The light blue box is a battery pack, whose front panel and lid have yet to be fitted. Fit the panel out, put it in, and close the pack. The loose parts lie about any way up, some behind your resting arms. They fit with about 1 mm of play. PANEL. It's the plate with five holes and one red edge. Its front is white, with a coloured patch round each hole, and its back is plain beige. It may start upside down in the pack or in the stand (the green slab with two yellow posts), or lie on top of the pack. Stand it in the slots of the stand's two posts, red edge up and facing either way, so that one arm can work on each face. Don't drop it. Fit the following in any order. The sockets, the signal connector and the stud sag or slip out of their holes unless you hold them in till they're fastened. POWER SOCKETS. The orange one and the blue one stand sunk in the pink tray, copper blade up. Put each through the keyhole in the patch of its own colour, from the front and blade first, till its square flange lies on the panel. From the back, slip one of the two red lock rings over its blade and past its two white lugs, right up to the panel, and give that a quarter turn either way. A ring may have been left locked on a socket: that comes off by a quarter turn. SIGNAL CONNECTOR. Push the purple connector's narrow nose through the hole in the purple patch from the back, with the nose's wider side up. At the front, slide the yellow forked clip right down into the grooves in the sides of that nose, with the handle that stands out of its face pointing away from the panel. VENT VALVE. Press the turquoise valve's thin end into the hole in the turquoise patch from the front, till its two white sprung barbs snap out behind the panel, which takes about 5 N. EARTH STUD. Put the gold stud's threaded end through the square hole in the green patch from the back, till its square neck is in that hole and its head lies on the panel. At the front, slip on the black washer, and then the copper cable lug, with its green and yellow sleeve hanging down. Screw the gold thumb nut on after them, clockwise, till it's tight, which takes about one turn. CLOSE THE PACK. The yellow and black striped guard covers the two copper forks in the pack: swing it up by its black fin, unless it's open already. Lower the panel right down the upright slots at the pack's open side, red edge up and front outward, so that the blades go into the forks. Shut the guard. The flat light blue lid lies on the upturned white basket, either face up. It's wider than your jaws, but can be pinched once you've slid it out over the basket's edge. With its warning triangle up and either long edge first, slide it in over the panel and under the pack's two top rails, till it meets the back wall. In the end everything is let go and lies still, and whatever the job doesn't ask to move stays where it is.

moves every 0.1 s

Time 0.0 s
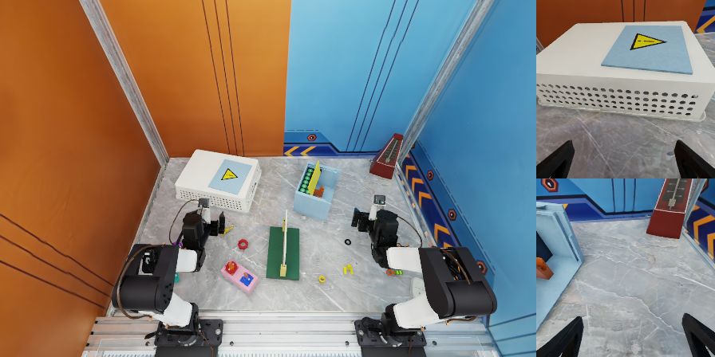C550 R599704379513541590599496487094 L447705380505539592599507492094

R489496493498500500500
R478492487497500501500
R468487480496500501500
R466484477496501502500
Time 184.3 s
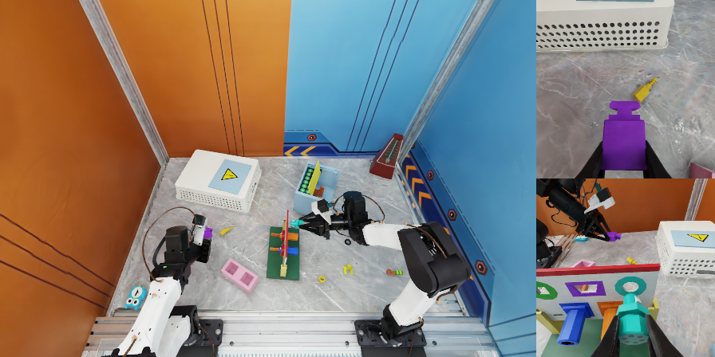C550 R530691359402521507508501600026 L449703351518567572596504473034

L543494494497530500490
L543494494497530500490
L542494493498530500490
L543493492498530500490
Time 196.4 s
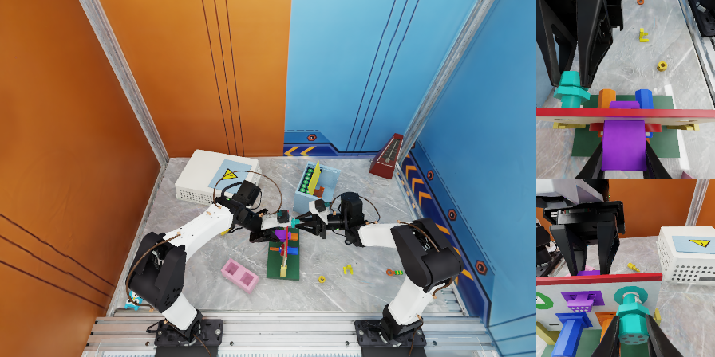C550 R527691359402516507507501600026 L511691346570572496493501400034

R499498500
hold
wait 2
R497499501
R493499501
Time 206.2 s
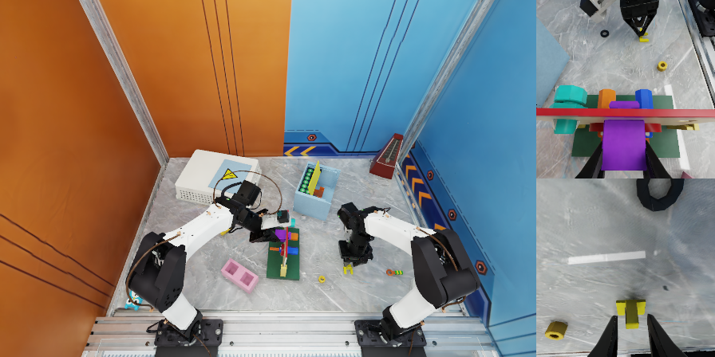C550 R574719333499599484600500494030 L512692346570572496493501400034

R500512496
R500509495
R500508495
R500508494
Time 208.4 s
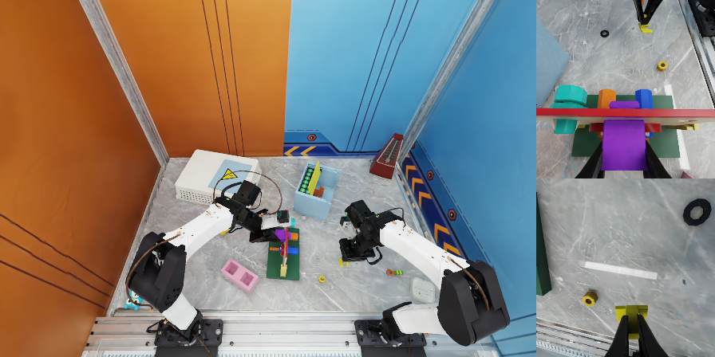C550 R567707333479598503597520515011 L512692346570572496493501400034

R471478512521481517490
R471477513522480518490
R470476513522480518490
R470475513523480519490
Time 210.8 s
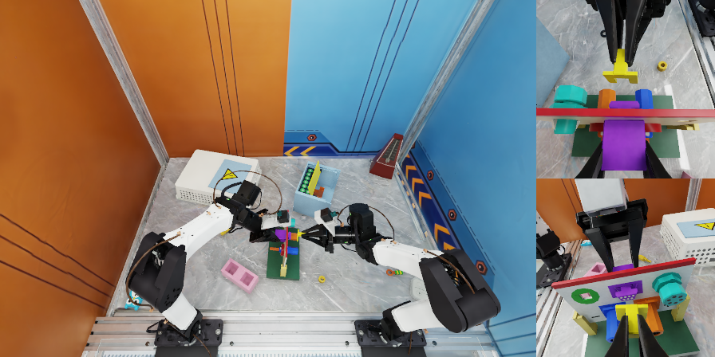C550 R531688346403523512515513598011 L512692346570572496493501400034

R490472497515491510490
R493476497511494507490
R494481497508495505490
R495486497506496504490
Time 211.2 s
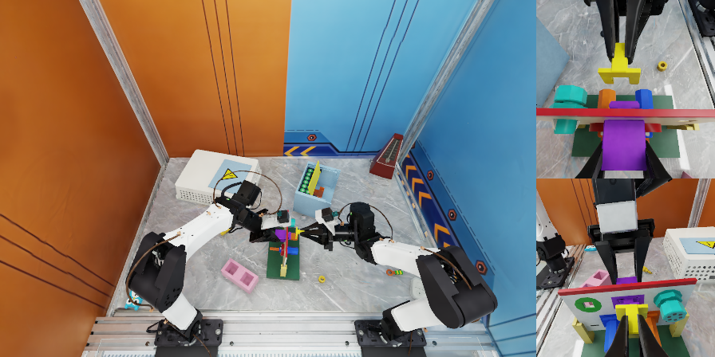C550 R529684346402516509510505599011 L512692346570572496493501400034

R495487497506496503490
R496489498505497502490
R498492499503498502490
R499493501503499501490
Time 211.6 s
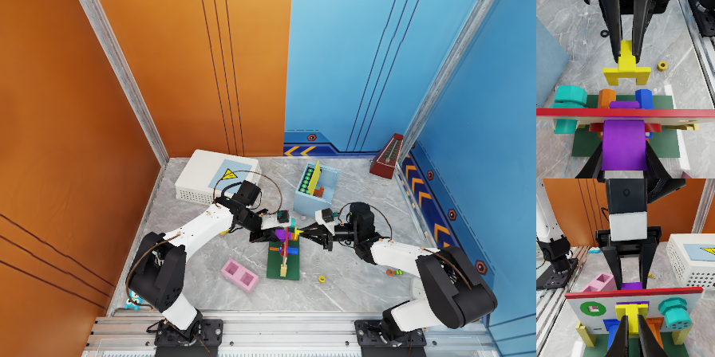C550 R528683345401514506507503600011 L512692346570572496493501400034

R499494502
R499495502
R500497502
hold
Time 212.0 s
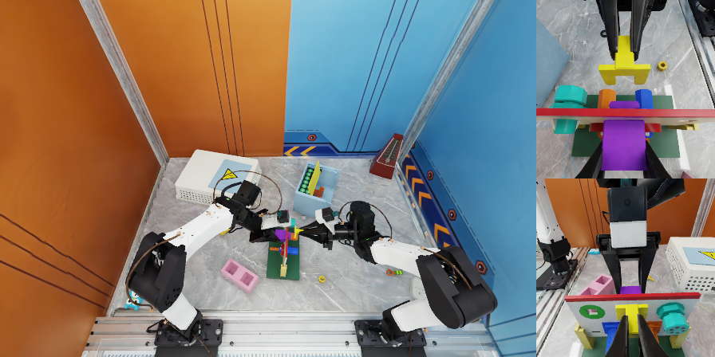C550 R528681346401513506506501600011 L512692346570572496493502400034

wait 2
R496501501
R492502501
R489504501
R488506504
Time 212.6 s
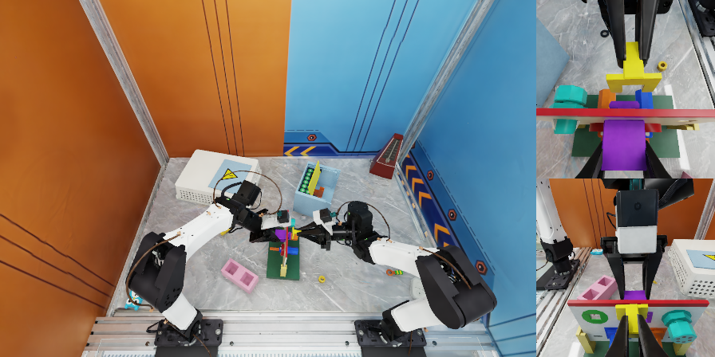C550 R526681345401513504504499600011 L512692346570572496493502400034

R491507506499503499490
R493506507499503499490
R495504506499503499490
R495504506499503499490
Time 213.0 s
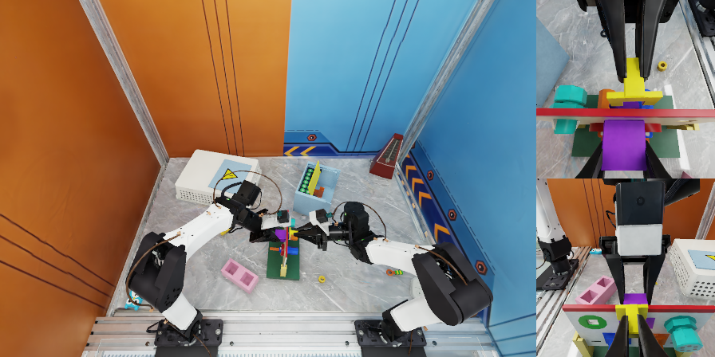C550 R523681345401514504504499600011 L512692346570572496493502400034

R496507505498503499490
R497509505498503499490
R498511505498503500490
R499512505498503500490
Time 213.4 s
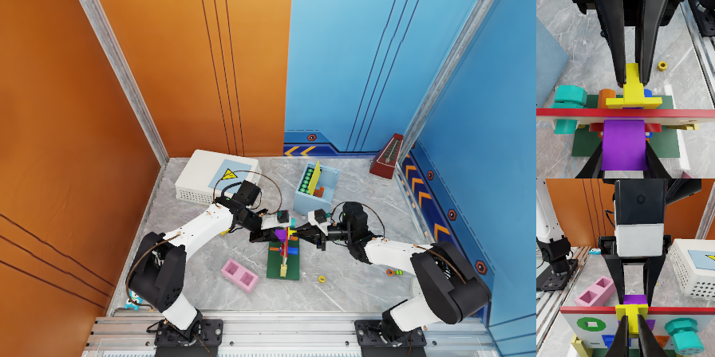C550 R522682345401514504504499600011 L511692346570572496493501400034

R499513504498503500490
R499514503498502499490
R499513502498502499490
R499512502498502499490
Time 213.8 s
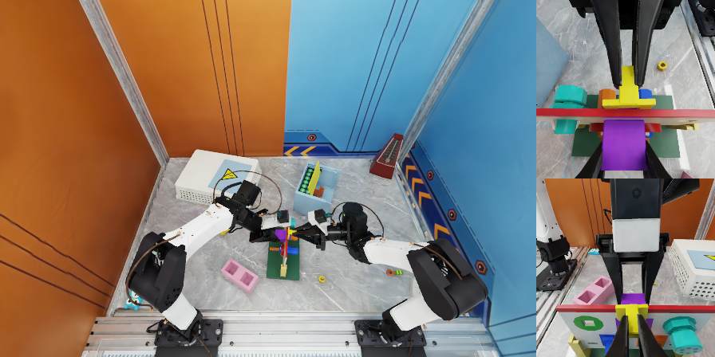C550 R523682346401513505504498600011 L511692346570572496493501400034

R499512501498502499490
R499511501498502499490
R499511501497502498490
R499511501497502498490
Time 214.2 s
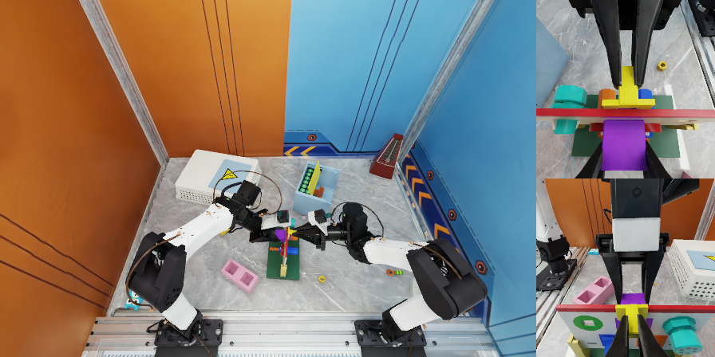C550 R523683346401513505504498600011 L511692346570572496493502400034

R499512501497502498490
R499511501497502499490
R499509500
R500503498
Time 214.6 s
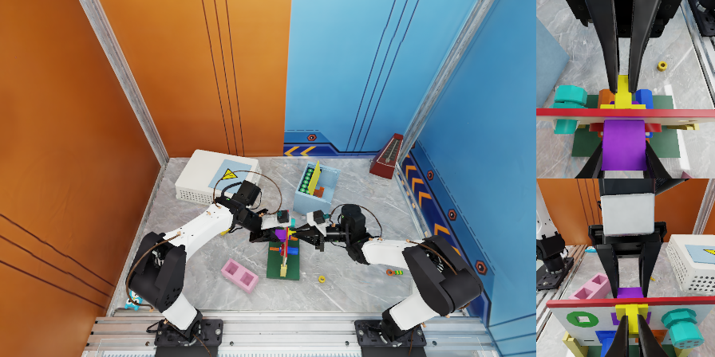C550 R522686346401514507507500600011 L511692346570572496493502400034

hold
R500499498
R500499498
hold
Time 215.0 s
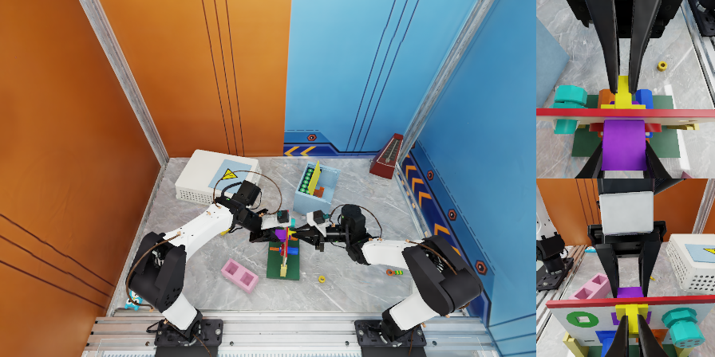C550 R522686346401514507507501600011 L511692346570572496493502400034

hold
hold
R500498499
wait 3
R500501499
R500503500
R500506500
R500508500
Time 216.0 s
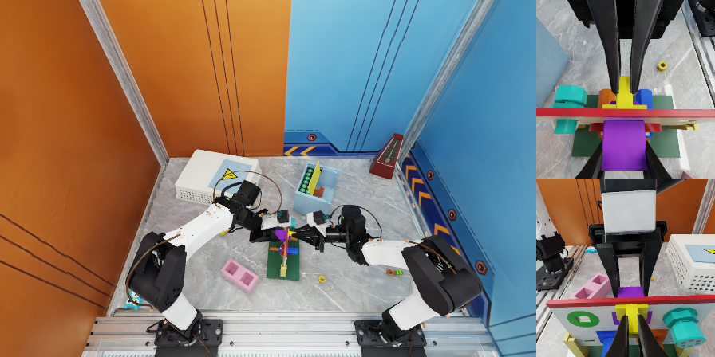C550 R522686346401514507507500600011 L511692346570572496493502400034

R500510500
R500512501
R500510501
R500508500
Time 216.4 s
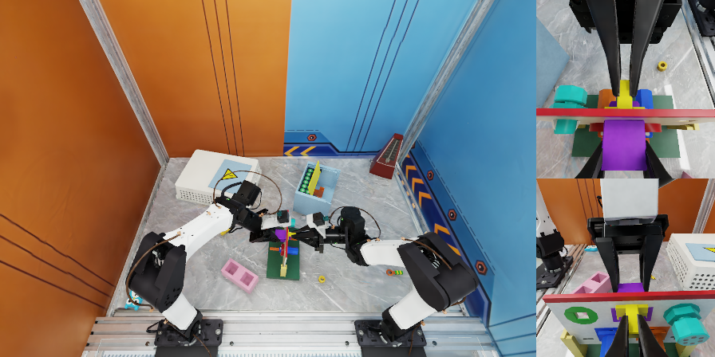C550 R522688346401514507507500600011 L511692346570572496493502400034

R500505500
R500505500
R500505501
R500505501
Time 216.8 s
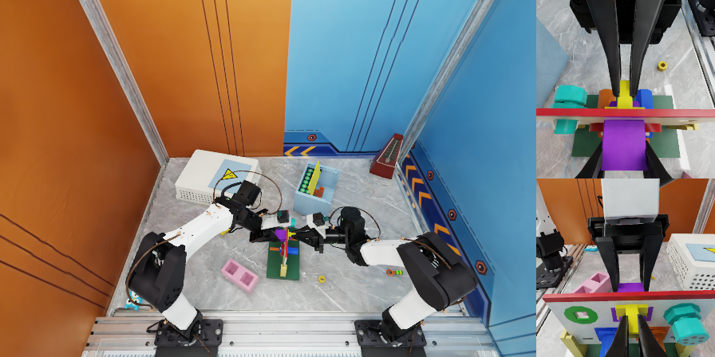C550 R522688346401513507507499600011 L512692346570572496493502400034

R500505500
R500504500
R500503500
hold
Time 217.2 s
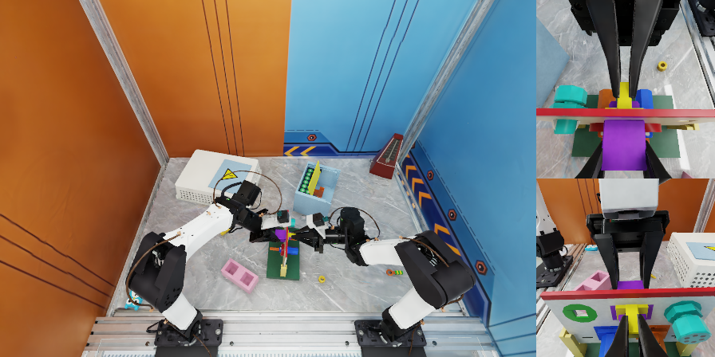C550 R522689346401513507507500600011 L511692346570572496493502400034

hold
R500501500500500499514 L501500500500500500514
R500501500499500499512 L501500500500500500514
R500501500499500499510 L501500500500500500513
R501499502 L495500497497499501500
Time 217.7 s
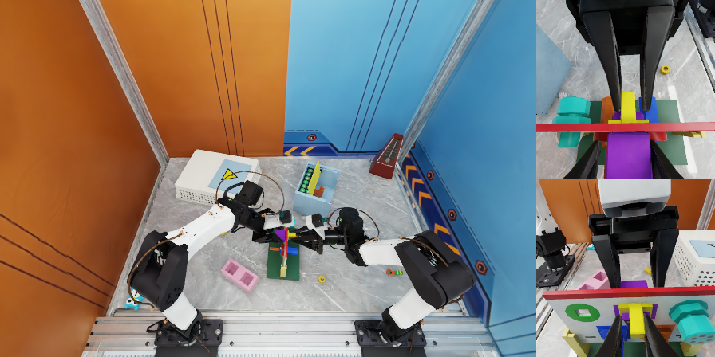C550 R522689345401514506506502600022 L514691347571570497491505401046

R502498503 L492501496496498502500
R502497503 L492501496496499502500
R501497504 L493501496496499502500
R501496503 L494500497497499501500
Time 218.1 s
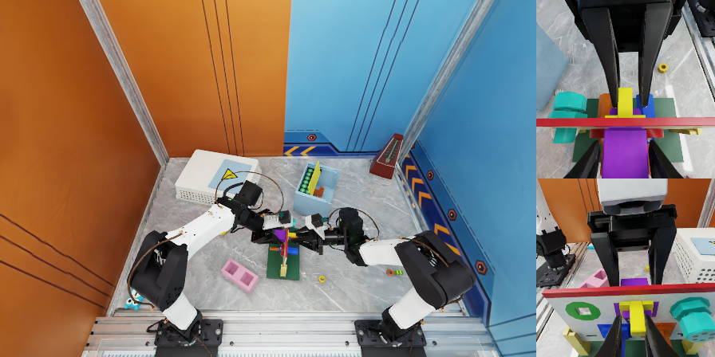C550 R522690345401515505506503600022 L513692347570571496491502400046

R508495502 L488497499
R515494501 L481495500
R521493500 L474493501
R523492497 L473491499
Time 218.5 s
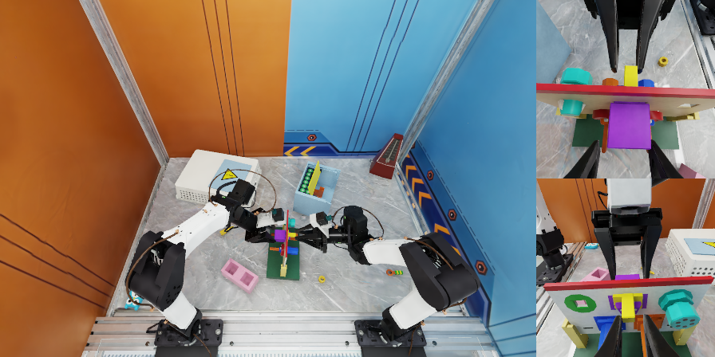C550 R526689347401515507508501600022 L507692348570571496495499400046

R519498494501498497500 L468494501503498498500
R516505493500497493500 L463498503503494497500
R510507493499497493500 L471501502503495497500
R509506496500497493500 L472504503503494496500
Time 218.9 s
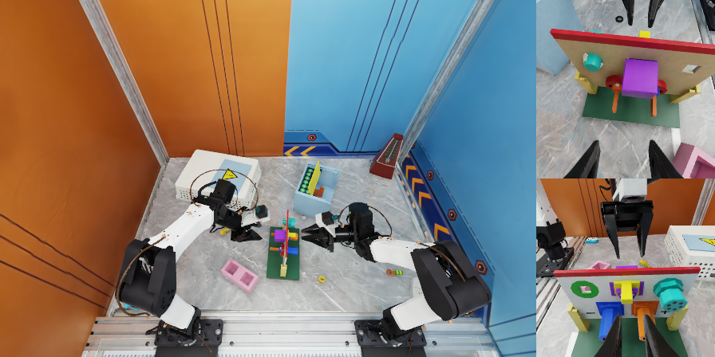C550 R531689347402519507507500600022 L496691350571570502503499400046

R509507497500497492500 L472507505503493495500
R510506498500498491500 L464509509504490494500
R508503497500498493500 L473505509505493496500
R510505497500498492500 L475506510506494495492
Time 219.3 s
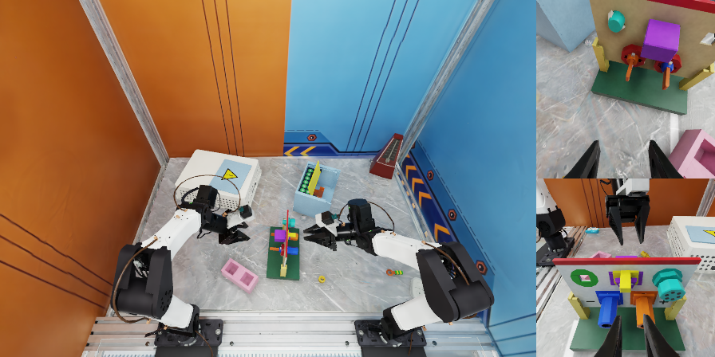C550 R533690347404527504504499600022 L484695352573568510516497401045

R512507498500498490500 L474508511507493495492
R514508500500499488500 L466514512506490495495
R512508498500499490500 L475510510506493496500
R514512497498499488520 L478511510507494496500
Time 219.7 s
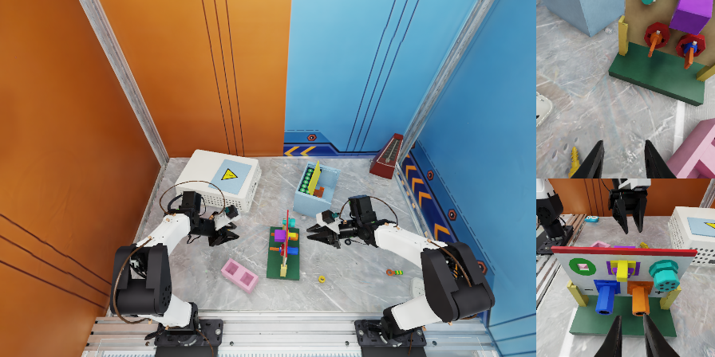C550 R536691348406535503502497600027 L474700355574564520528497404039

R516515497498499486520 L476515511507494496500
R518515500499499483511 L469522512505492496500
R515515498498499486500 L476518510504494497500
R516518496496499485500 L478520510504495497500
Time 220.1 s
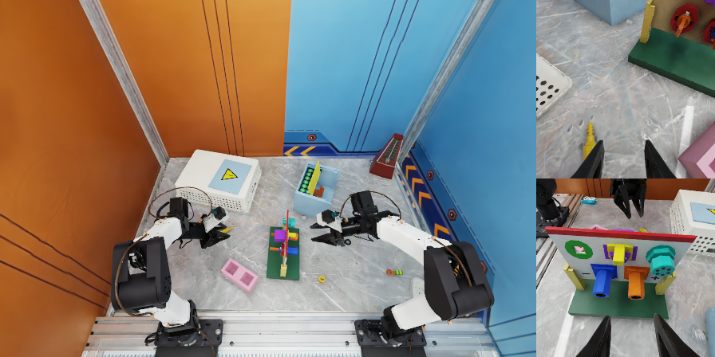C550 R540692349411546503500494600042 L465705358574561529539497408039

R517519496496499484500 L478522509505494497500
R519519499496499483500 L471528510504492496500
R516516498497499486500 L478523508504494497500
R520518498497498483500 L479522510505495498500
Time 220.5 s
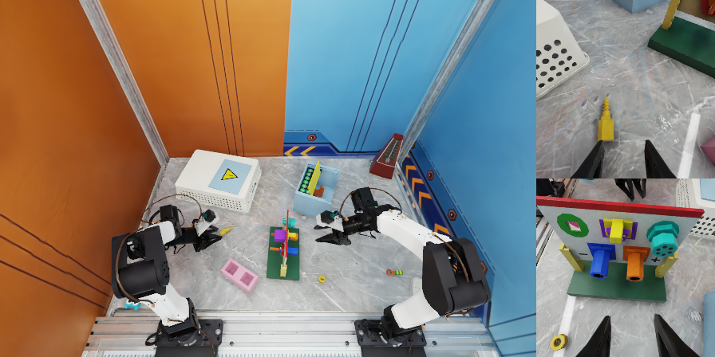C550 R544695350418558502498493600042 L456713361572559537548495412039

R524520498497498479500 L478523510506495498500
R521516499497498482500 L482520507505496498500
R524518498496498480500 L490514504504498499500
R527521497496498477500 L500504502504501500500
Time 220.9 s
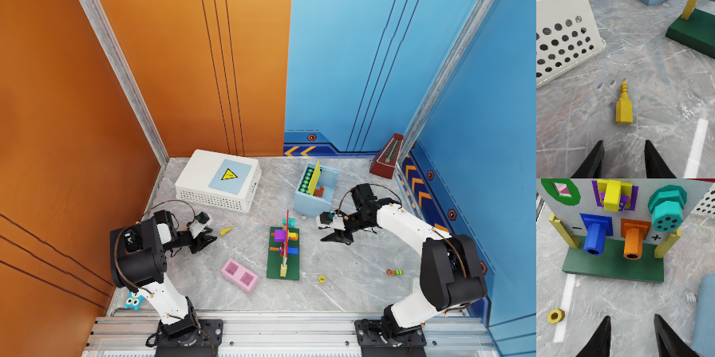C550 R549698352429571502495492600042 L450718363571557542553496415039

R531523498496498474500 L503501501504502500500
R533523498497498472500 L503502499502502500500
R534523498497498471500 L503502498
R535523498497498471500 L503503498
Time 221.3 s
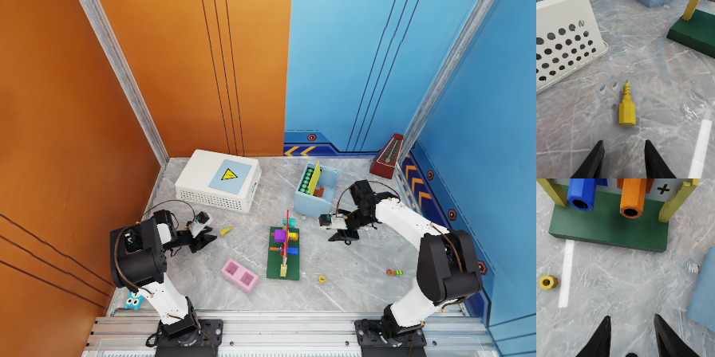C550 R557703354449586502492492599042 L450718363571556543553498415039

R536523499497498470500 L503503498
R535522498496497470500 L503503498
R534521498497497470500 L502502499
R534519498497497471500
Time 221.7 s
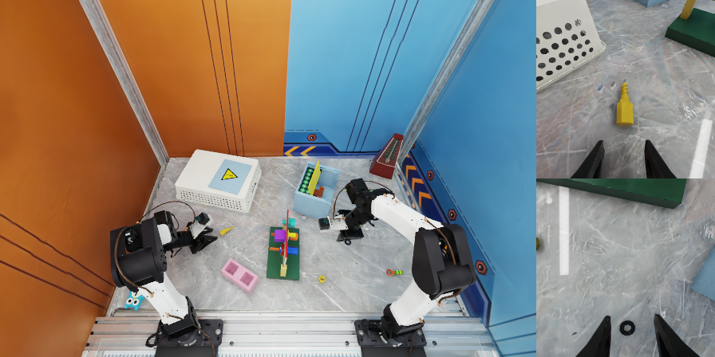C550 R566708356473596502488495599042 L450718363571556543552498415039

R527515496497498478500
R524513497497498480500
R522511497497498482500
R520510497497498483500
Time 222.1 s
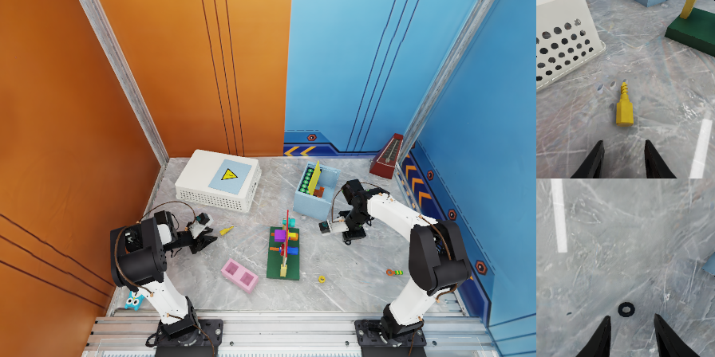C550 R572712357490600502485496599042 L450718363571555543552498415039

R518509496497498485500
R514507494496499488500
R512507494496499489500
R512507495496499489500
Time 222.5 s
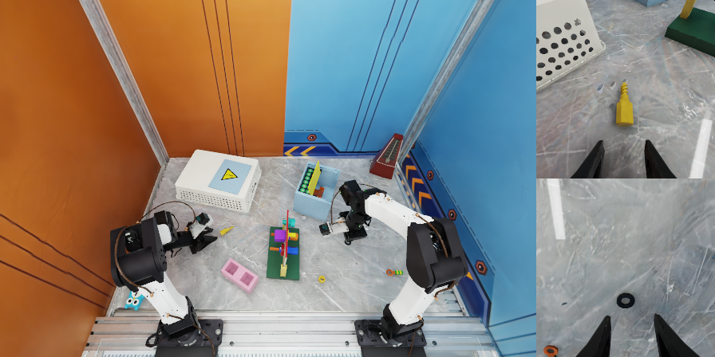C550 R575713358500600503484497599042 L450719363571556543552498415039

R513507495496499489500
R513507495497499489500
R511506494497499491500
R508505493496499493500
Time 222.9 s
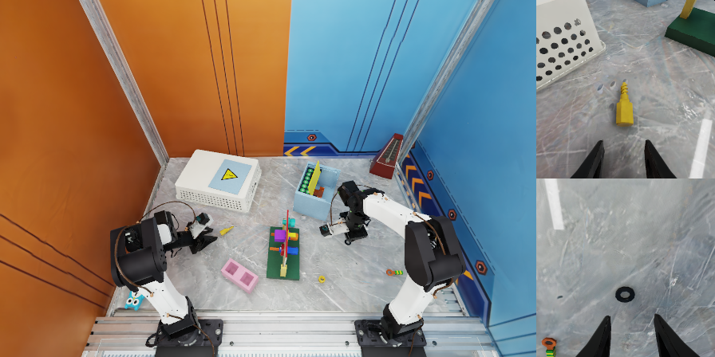C550 R577714358507600503483498599042 L450719363571556543552498415039

R505505493496499495500
R504505493496499496500
R503504493496499497500
R503504493496499497500
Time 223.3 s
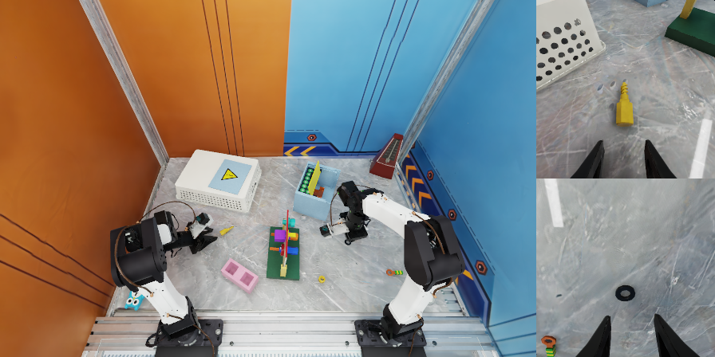C550 R578714358509600503483499599042 L450719363571556543552498415039

R503503493496500497500
R503502494497500498500
R502500496
R501500498
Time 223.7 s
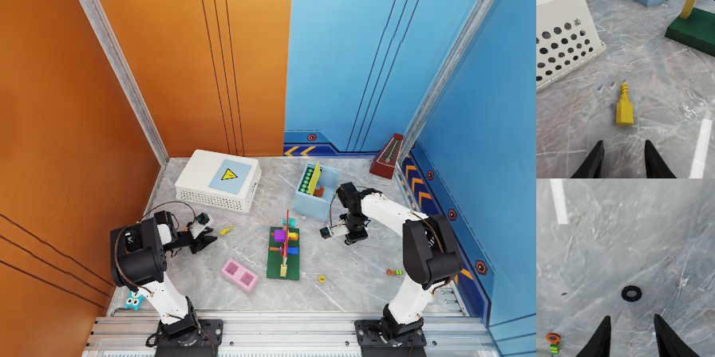C550 R578715357511599500483502598042 L450719363571555543552498415039

hold
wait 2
R500508501500504500500
R500517501500508500500
R500523502500510500500
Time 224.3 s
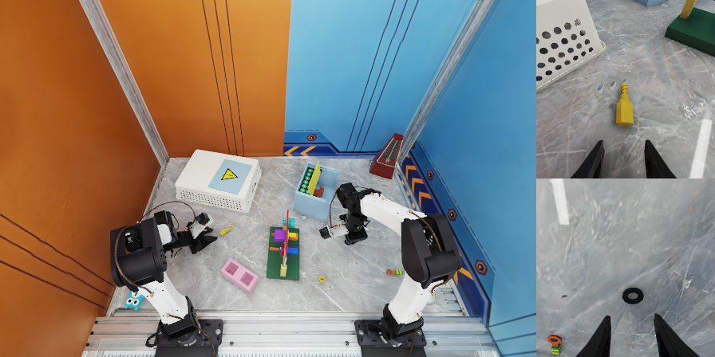C550 R579717357511599498485503599042 L451719363571555543552498415039

R501526502501511500500
R501522502502509501500
R501518503502506501500
R501513504503504501500
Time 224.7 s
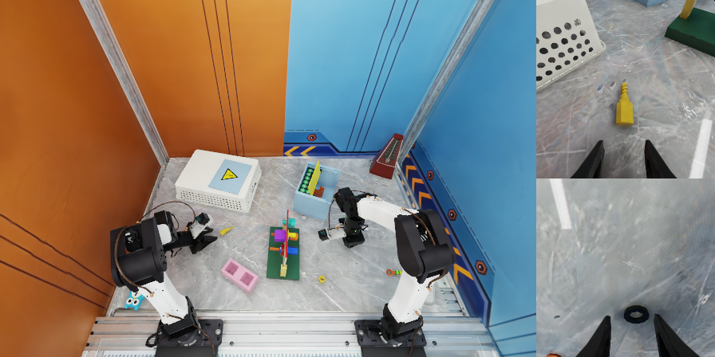C550 R579723356511599497491504600042 L451719363571555543552498415039

R501511504502503501500
R501509502501503501500
R501507501
R501506500
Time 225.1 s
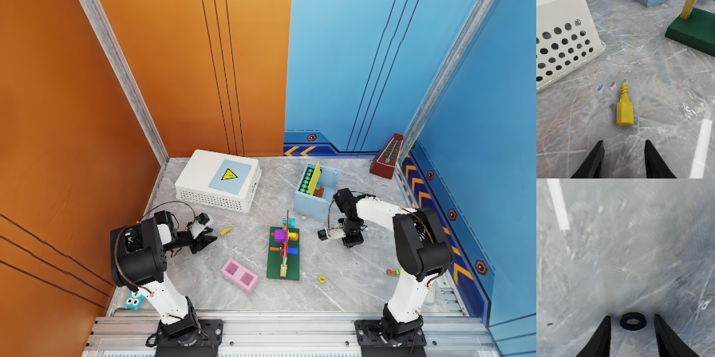C550 R579724357511599498491503600042 L450718363571555543552498415039

R501505500
R501504500
R501504500
R500504499501502500460
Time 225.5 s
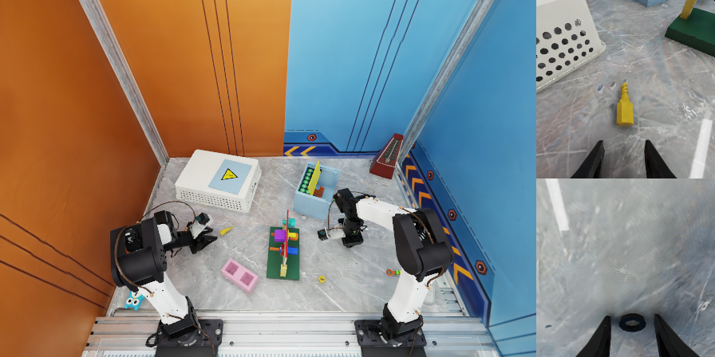C550 R579725357511599499492502600033 L450718363571555543552498415039

R500503499500501500460
R500502499500501500477
R501502498499500500477
R500502498500500500477
R500490498
R500478498
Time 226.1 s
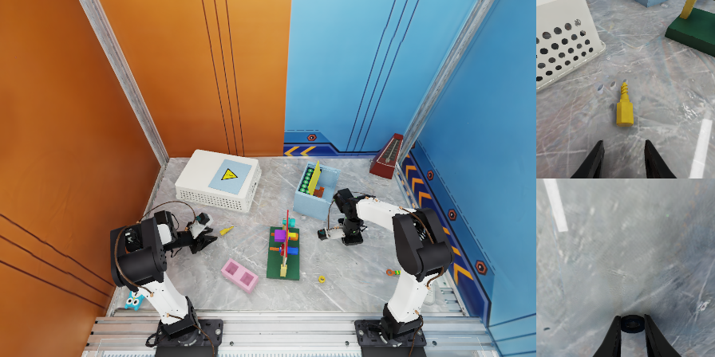C550 R579725357511599499493502600024 L450718363572555543552498415039

R500466498
R500455500
R499459503
R500470501
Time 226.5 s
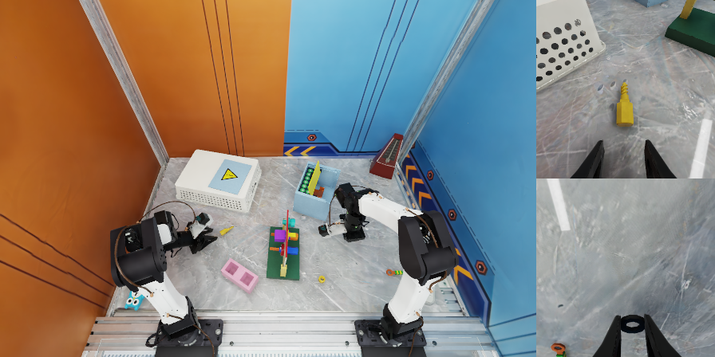C550 R578717358511599498493502600024 L450718363572555543552498415039

R501482497
R501487498
R500487500
R500487501
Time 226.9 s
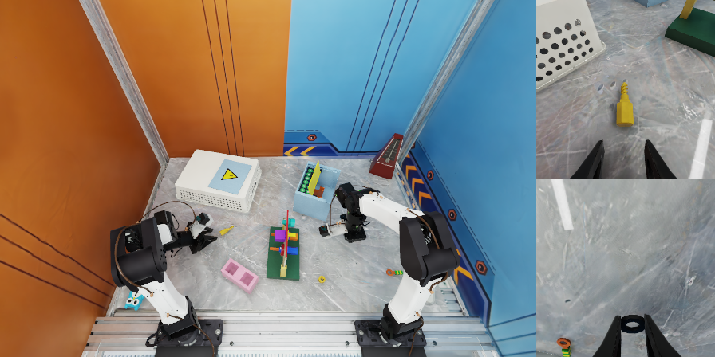C550 R579717356512599497493504600024 L450718363572555543552498415039

R499487503
R499489504
R499494503
hold
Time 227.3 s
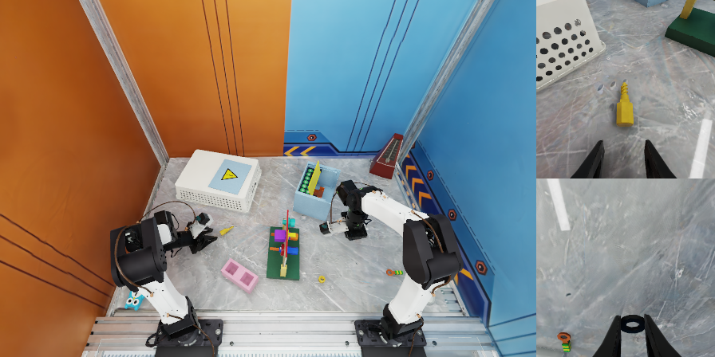C550 R578713357511599499493502600024 L450718363572555543552498415039

hold
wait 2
R494499497499500506490 L508504505501499500500
R487496493499501511490 L516507509501498499500
R478492489500501518490 L518509511
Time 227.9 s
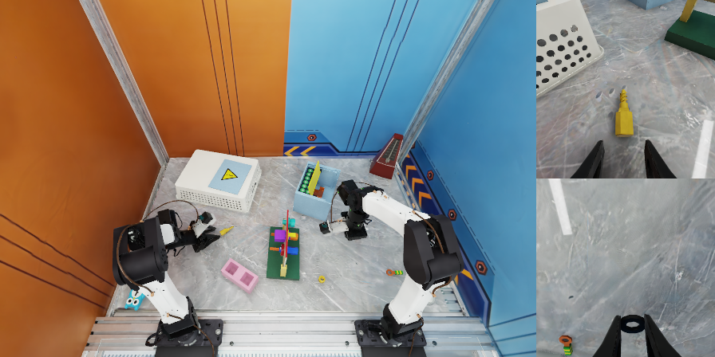C550 R577712357506600499494501600024 L454719364573555542551499414039

R472490484500501523490 L514511509500497499500
R468490481499501527490 L507509510500496500500
R465491482499501529490 L504509508501496501500
R463491484499501530490 L502509506500496502500
